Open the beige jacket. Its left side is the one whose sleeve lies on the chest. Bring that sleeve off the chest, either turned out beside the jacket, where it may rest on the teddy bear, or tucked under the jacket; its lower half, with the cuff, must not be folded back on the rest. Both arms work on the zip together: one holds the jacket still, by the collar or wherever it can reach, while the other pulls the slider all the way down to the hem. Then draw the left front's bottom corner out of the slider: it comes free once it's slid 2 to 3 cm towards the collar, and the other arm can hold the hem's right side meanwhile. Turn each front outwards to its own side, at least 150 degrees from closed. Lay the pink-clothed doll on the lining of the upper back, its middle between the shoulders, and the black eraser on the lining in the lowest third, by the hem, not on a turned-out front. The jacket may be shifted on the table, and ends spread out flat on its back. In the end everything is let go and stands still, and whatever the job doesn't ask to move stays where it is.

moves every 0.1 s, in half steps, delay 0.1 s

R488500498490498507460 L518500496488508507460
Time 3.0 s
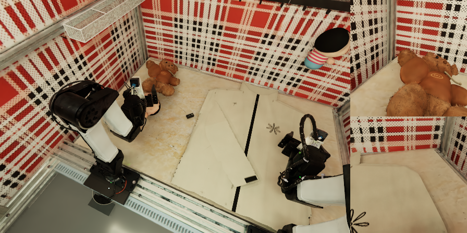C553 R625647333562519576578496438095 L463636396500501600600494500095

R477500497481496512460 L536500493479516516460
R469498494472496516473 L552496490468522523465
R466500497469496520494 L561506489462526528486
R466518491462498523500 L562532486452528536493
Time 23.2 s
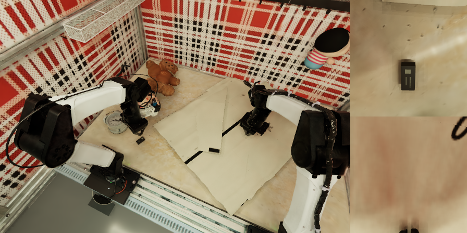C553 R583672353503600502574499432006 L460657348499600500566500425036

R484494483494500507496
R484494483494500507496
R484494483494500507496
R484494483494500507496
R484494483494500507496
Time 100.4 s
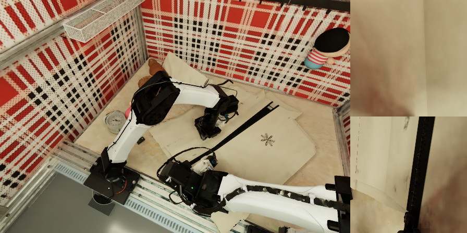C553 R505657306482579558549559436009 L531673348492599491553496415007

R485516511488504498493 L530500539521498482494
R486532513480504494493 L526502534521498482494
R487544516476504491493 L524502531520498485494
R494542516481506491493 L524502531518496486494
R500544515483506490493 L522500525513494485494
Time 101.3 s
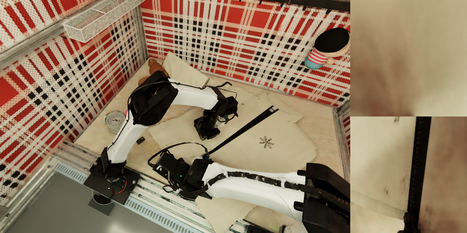C553 R502664306487589543553543427009 L531673349494600495551499414007

R509538516490506487493 L514502511509492490494
R510540518489506485493 L511502510507490491494
R512540517490506487493 L508502509508490492494
R514536518493506488493 L508502509506490493494
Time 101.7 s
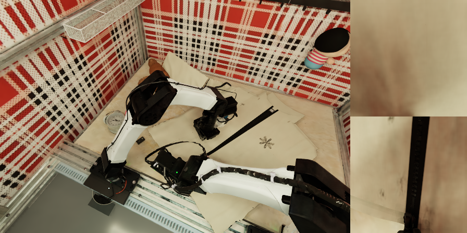C553 R501666307490592538554537424009 L530673349495600497551500414007

R514532518496506491493 L508502509506490493494
R514528518498506490493 L508500509504490494494
R515528515498504490493 L508500509504490494494
R516528517499504492493 L508500509504490494494
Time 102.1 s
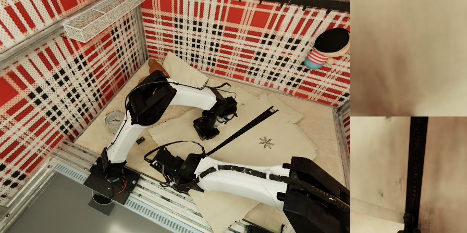C553 R501666307490592537554536424009 L530673349495600497551500414007

R516528517499506492493 L508500509504490494494
R513524514499504492493 L508500509504490494494
R511518510501504493493 L508500509504490494494
R512508508502504495493 L508500508502490495494
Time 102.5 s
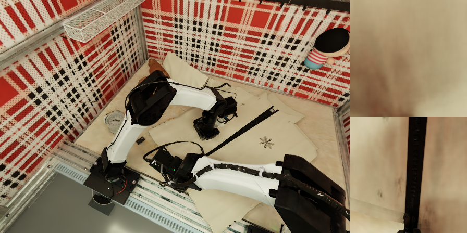C553 R501670307492593535555534423009 L531673349496600498551500414007

R512502508 L507498506502490495494
R511502506 L506498504502490495494
R511502506 L506498504502490495494
R511502506 L507500506503490497494
R509502507 L507500506503490497494
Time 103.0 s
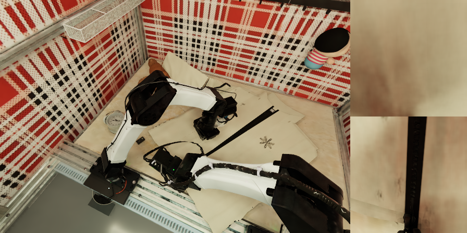C553 R501670307492593535555533423009 L531673349496600498551500414007

R509502507 L506498504503490497494
R509502507 L507498506500490496494
R509500505 L504500505501490497494
R508500503 L504498505501490497494
R506500504 L503500503501492497494
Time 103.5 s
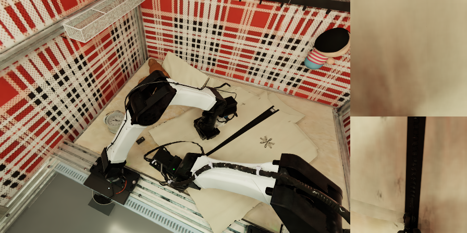C553 R502670308493593535554533423009 L531673350497600499551501414007

R505500502 L503498503501492497494
R505500502 L503498501501492497494
R505498502 L503498501501492497494
L503498501501492497494
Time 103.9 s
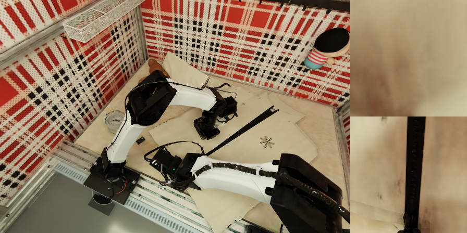C553 R502670308494593536554533423009 L531673350497600499551501414007

L501498502499492498494
L501500502499492498494
L501498502499492498494
L502498499499492498522
L501496497499492498522
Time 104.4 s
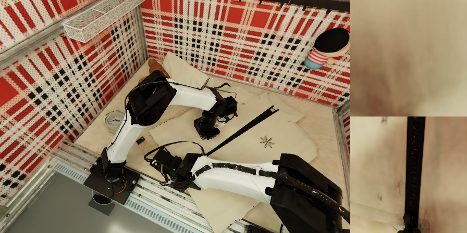C553 R503670308494593537554534423009 L532673350497600499553501415010

L498484495500496500517
R497500493 L490474491
R496500491 L481474486
R496500491 L473476483
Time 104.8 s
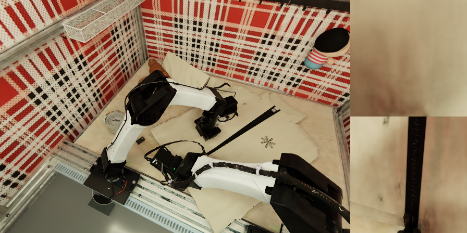C553 R503670309495593538554534423009 L533673350499600500556501417027

R496500491 L473476483
R496500491 L476482484
R497500493 L482488488
R497500493 L482492488497504503500
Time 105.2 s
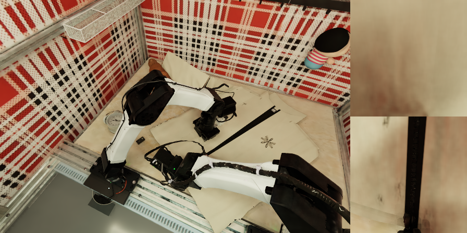C553 R503670309495593538554534423009 L531673350500600501557501418027

R495500493 L482498488497504503500
R495500493 L482504488497506503500
R495500493 L482508488498506505500
R496500495 L482508488496506506500
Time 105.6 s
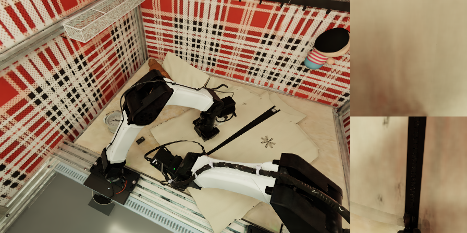C553 R503670309495593538554534423009 L531673350501600501557500418027

R496500495 L482506488496506506500
R497500497 L482506488496506506500
R497500497 L482506488496506506500
R497500497 L482506488497506508500
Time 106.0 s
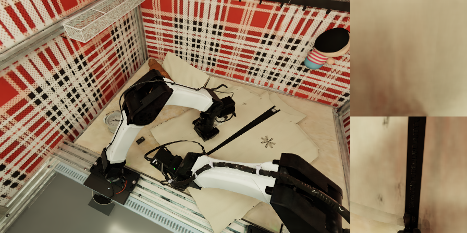C553 R503670309495593537554534423009 L531673350502600501557500418027

L482506488497506508500
L482506488497506508500
L484506487495506509500
L486490489494504507513
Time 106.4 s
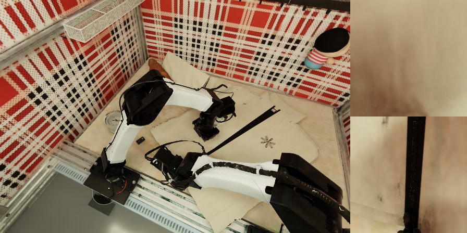C553 R503670309494593537554534423009 L531673350502600501557500418027

L489474490494502507513
L482466488497500508507
L477456486497498508500
L479460487498500505500
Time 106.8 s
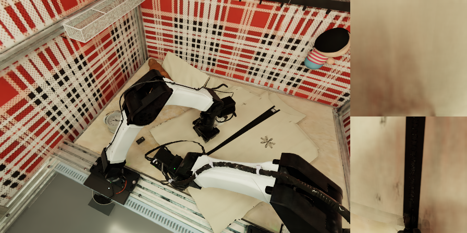C553 R503670309494593536554534423009 L531673349500600500559499419040

L484460487
L489460490
L490460491
L491460493
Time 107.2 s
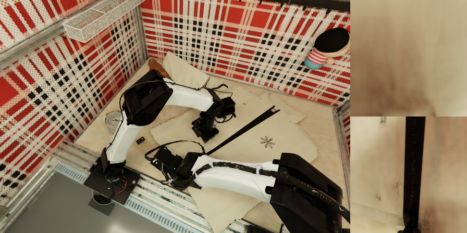C553 R503670309494593536554534423009 L530673348499600499560500420040

L491460493
L493464494
L497474497
L500486500
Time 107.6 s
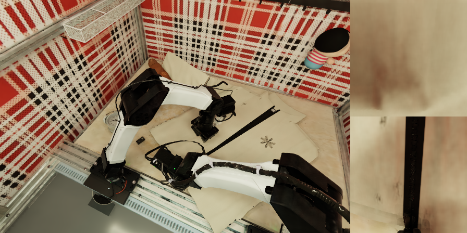C553 R503670309494593536553534423009 L529668347499600499560500420040

hold
hold
hold
hold
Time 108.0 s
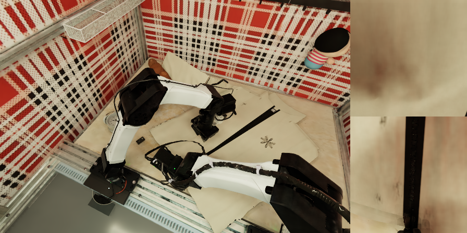C553 R503670309494593536553534423009 L529667347499600499558500419040

hold
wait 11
L500510500
L500518500
L497526499
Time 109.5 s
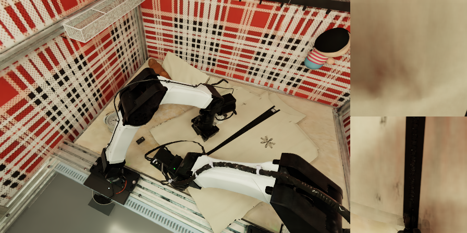C553 R503670309494593536554534423009 L530667348500600500558500419040

L495530498
L489534496498498505500
L487536495497498508500
L487538495497498508500
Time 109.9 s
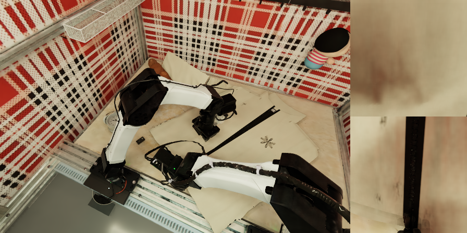C553 R503670309494593536554534423009 L531669348502600500558499419040

L484538494497500508500
L484532494497500508500
L484526494498500505500
L487522495498498505500
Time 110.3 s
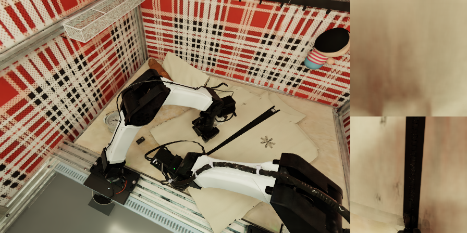C553 R503670309494593536554534423009 L531671348501600500558499419040

L486520493498498505500
L487518495498498505500
L487518495498500505500
L487514495498500505500
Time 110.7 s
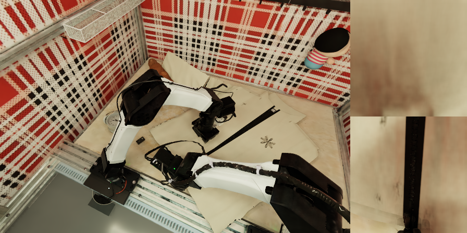C553 R503670309494593536554534423009 L530672348501600500558499419040

L492510497
L495506498
L497504499
L497504499
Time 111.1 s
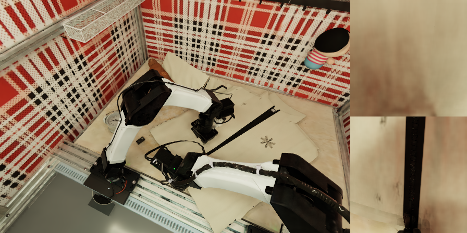C553 R503670309494593536554534423009 L529673347500600499558500419040

L497504499
L497504499
L497504499
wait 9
L497502499499500503461
L497502499499500503461
L499502498498500501482
hold
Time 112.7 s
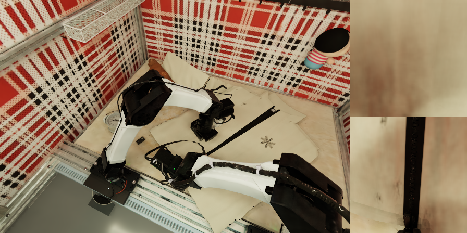C553 R503670309494593536554534423009 L529673348499600500558501419000

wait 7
L508500503
R499500498 L517500508
L523500512
R497500499 L529500516
L529500516
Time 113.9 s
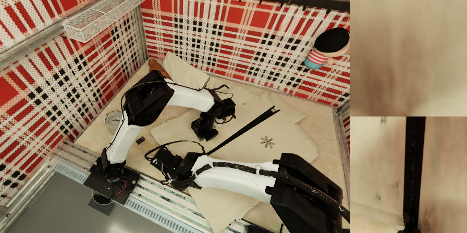C553 R503670309494593537554534423009 L529673348495600498558501419000

R497500497 L535500520501500493500
R498502496 L537502521502500490500
R498502496 L541502524502500490500
R498502496 L536502523503500488500
